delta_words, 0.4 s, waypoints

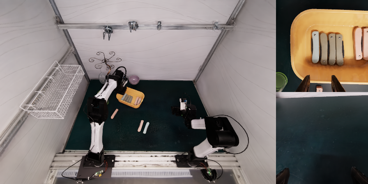R 339 813 508, -17 50 85, 99 10 14, 94. L -131 747 610, 12 95 30, 92 1 -39, 35. Camera 872, 1 77 64, 100 -1 0

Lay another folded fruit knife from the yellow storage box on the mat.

R right 0 L right 13 down 46 away 19 tipnear 4 ccw 1 tipleft 1 close 1
